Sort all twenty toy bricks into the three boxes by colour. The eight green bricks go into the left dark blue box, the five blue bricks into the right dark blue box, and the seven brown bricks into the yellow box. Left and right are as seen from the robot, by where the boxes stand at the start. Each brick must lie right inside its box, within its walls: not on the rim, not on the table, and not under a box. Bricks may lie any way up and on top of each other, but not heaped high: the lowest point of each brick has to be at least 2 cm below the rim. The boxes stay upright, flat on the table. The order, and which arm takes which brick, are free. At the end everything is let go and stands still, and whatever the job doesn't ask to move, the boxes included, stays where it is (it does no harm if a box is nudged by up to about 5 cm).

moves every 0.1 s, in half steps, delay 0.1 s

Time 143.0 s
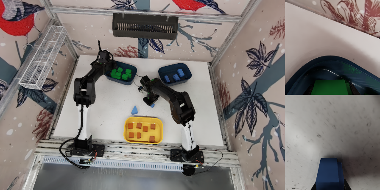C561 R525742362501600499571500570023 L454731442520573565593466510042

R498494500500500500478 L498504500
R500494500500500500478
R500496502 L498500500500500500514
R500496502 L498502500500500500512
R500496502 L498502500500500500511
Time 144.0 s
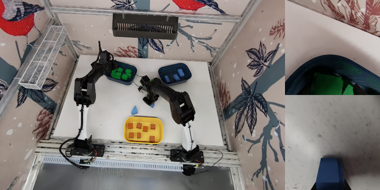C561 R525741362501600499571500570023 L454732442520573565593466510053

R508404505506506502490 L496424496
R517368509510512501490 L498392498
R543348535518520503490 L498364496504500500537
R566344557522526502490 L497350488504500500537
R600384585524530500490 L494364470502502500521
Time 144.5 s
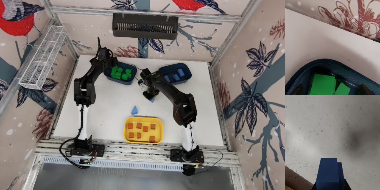C561 R526719368497600507574497567023 L454722443519574565594466510090

R624422601522534498490 L491372457
R628464611520532499490 L488406443
R621488622520526501490 L486432439
R614512630518524501490 L486464445
R610522634518522503490 L487474465510502497500
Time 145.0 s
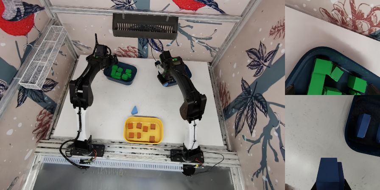C561 R548706388498597522587491549023 L453715435519577561594467512090

R602526629523522506490 L491462489514502497500
R595530619525522508490 L492446501516500497500
R569534593525522510490 L497428508518502497500
R542534581529522512490 L497426508518502497500
R516526557525514510490 L496430504514502499500
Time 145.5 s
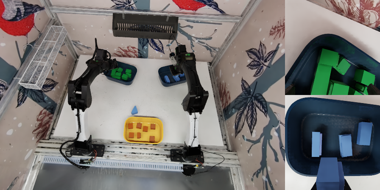C561 R570713409501594534594488531023 L452720432519577561594467513090

R501510542521510509490 L496430502514502499500
R497472538523506506490 L496436500512502499500
R496460534523504506490 L498452500510502499500
R498464526518504505490 L500478500
R498464524518504505490
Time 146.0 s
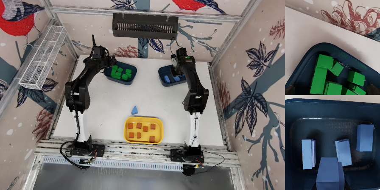C561 R570718412500593536595489529023 L451710432519572566593466510090

R499466518514504503490 L502512502
R501474512510502503490 L502512502
R500488504 L502512502
L500512502
R498506498 L502512502
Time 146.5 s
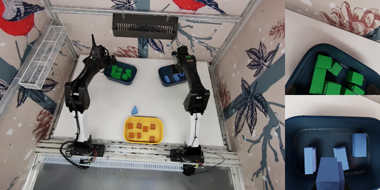C561 R569714414498590543596489527023 L451710432520572566594466509090

R500506498 L500512502
R502506498 L500512502
R502506498 L500512502
R500506498 L500512502
R500506498 L500510502
R500506498 L500508502
R500506498 L500502500
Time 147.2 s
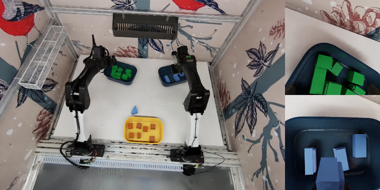C561 R569714414498590543596489526023 L451711432520573565594466510090

R500506498
R500506498
R500504498
R500504500
R500504500
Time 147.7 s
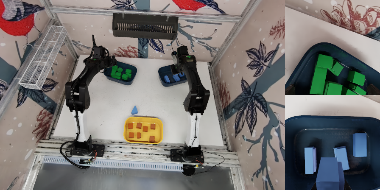C561 R569714414498591542596489527023 L451711432520573565594466510090

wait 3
R502516502
R502528504
R500562506
R498592506
R499598508
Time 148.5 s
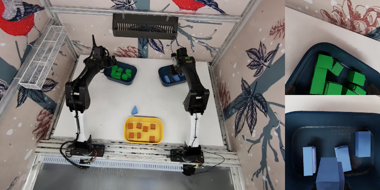C561 R569720413499592539596490527023 L451711432520573565594466510090

R499584516510500499490
R500552526514500501490
R500534528516500501490
R500516524512500501490
R499514514508500499490
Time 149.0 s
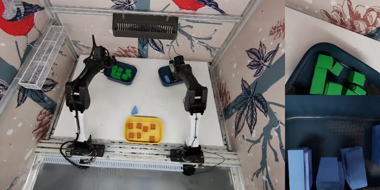C561 R569735414499591540596490527023 L451711432520573565594466510090

R500510506
R500512502
R502514500500500500514
R502514498500500500512
R500512498500500500511
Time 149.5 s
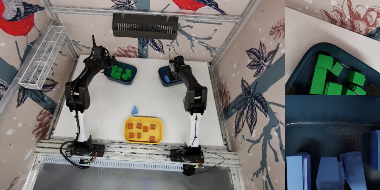C561 R569735415498591542596489527029 L451711432520573565594466510090

R500510498
hold
hold
R500472498
R500446496
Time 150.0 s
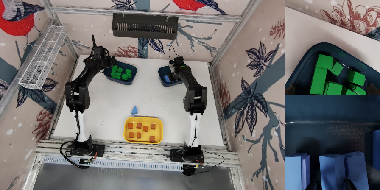C561 R569736415498591542596489527034 L451711432520573565594466510090

R495408490
R491374491
R465378460496500498533
R441394428488500499533
R406424392480500497518
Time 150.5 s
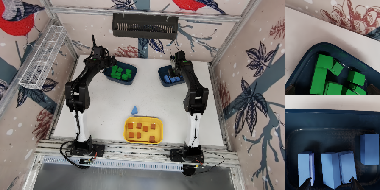C561 R566722413498591541596490527066 L451711432520573565594466510090

R387442378480500497500
R386462368478502498500
R394480365478506498500
R402486371478508496500
R405488373480510495500
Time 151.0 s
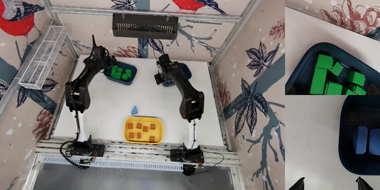C561 R540717390497596529594493534067 L451711432520573565594466510090

R403484375480510495500
R403482373482510495500
R405482373482510495500
R409484372480510495500
R411490372479510493500
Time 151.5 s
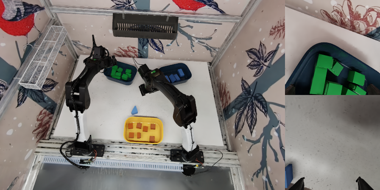C561 R515718367497598518593496536067 L451711432520573565594466510090

R411494376479512493500
R418518392480512495500
R427550405475510494500
R461576435471510490500
R485582459471508490500
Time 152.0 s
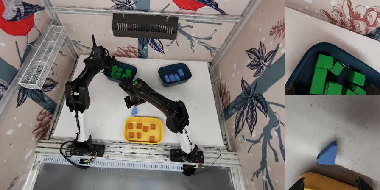C561 R495721346497600508593499537067 L451711432520573565594466510090

R503554482479508491500
R509526489488506495500
R511512491492506495500
R514510493494504494500
R514510493494504494500
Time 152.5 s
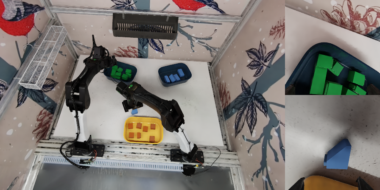C561 R494727345498600502594501535067 L451711432520573565594466510090

R516510493493502492500
R514508493494502494500
R512508495496502494500
R510508493496502494500
R508506493
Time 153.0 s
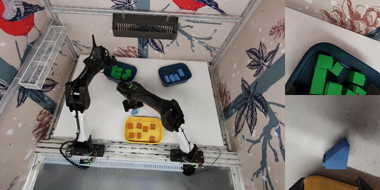C561 R495727345499600501594501534067 L451711432520573565594466510090

R504504496
hold
hold
hold
hold
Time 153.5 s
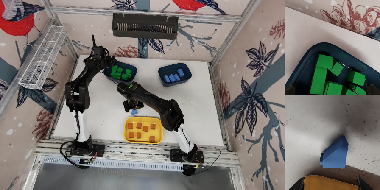C561 R496728344501600499594499533067 L451711432520573565594466510090

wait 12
R504512506
R507524510
R507552508
R507578508
R506578506
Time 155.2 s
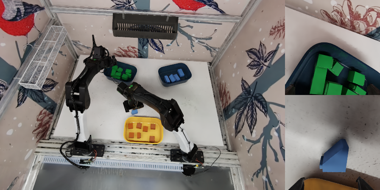C561 R496731345501600499595500533067 L451711432520573565594466510090

R499564508
R497536508
R497518508504498504500
R500512506
R504510504
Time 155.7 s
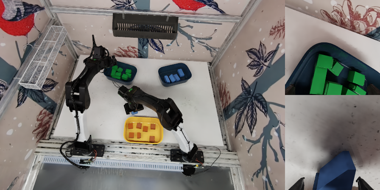C561 R495740345501600499595500532067 L451711432520573565594466510090

R506510500
R506510500498498500493
R506506500498498500493
R502502502500498500495
hold
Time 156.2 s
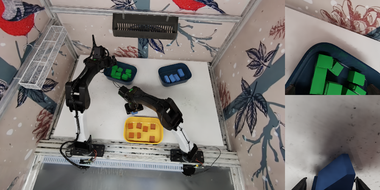C561 R496741346501600499595499533060 L451711432520573565594466510090

hold
hold
R500500498500500500460
R500498498500500500460
R500498498500500500460
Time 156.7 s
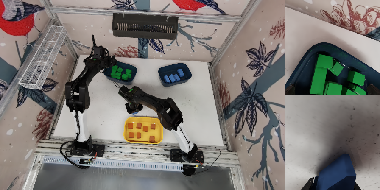C561 R496741346501600499594499533042 L451711432520573565594466510090

R500498498500500500460
R500498498500500500460
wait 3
R500472496
R498446494
R506396504506508502490
R513350517514518503490
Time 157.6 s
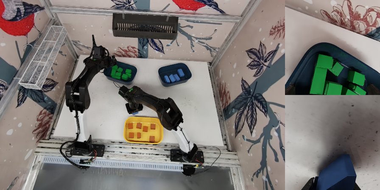C561 R497738345502600498594498533042 L451711432520573565594466510090

R540334549523528506490
R568332575527534506490
R600370607529540506490
R617408628528542504490
R622444636528540504490
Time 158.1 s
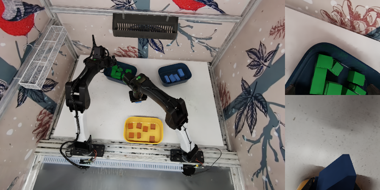C561 R508716361499599512599499514042 L451711432520573565594466510090

R610456638530536506490
R601460645535532510490
R591460654537530513490
R592470662537528515490
R592482666535528514490
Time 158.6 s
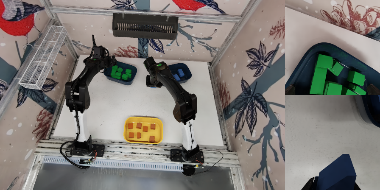C561 R532711387501596526599503488042 L451711432520573565594466510090

R592488664535528514490
R590486662535526516490
R581492651537526519490
R576498643540526521490
R552508611536526523490
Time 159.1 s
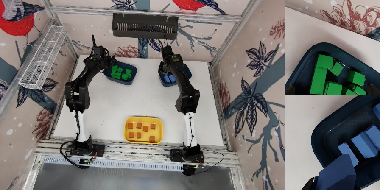C561 R553714415501591542594513469042 L451711432520573565594466510090

R529508594536526525490
R505496566530518520490
R491480549525510516490
R485458541525506512490
R486460533521504509490
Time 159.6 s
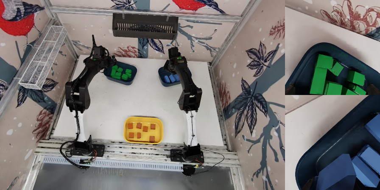C561 R559720424500587549589522460042 L451711432520573565594466510090

R490464525517502507490
R490466523517502507490
R489468519514500505490
R493472513510500503490
R494476506506500502490
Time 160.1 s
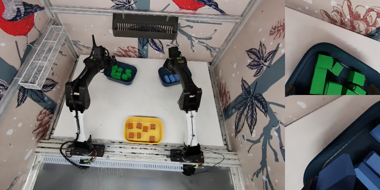C561 R558719427499585553588526460042 L451711432520573565594466510090

R496478502
R498478502
R500480502
R500482500
R502488498
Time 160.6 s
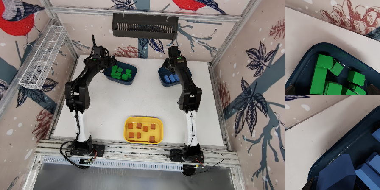C561 R557717427498584555588528461042 L451711432520573565594466510090

R502492498
R502492498
R502496496
R502500496
R502504496
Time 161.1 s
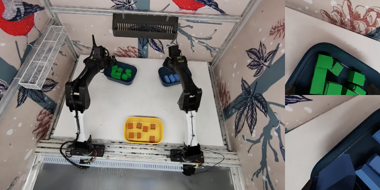C561 R557715428498583556588528461042 L451711432520573565594466510090

R502508496
R500510498
R500508498
R500508498
R500508500
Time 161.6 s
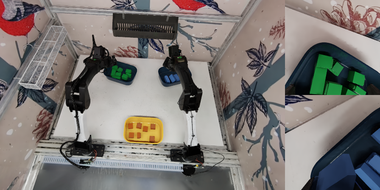C561 R557715427498583555588528461042 L451711432520573565594466510090

R500508500
R498518500
R498530500
R496558502
R495574508
R495576516508500501490
R496568522512500501490
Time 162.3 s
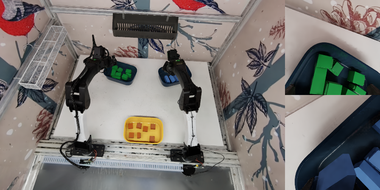C561 R557729424499587550588524459042 L451711432520573565594466510090

R496542526514500503490
R496524528516500503490
R496506526514500503490
R497504518510500501490
R497502514506500502490
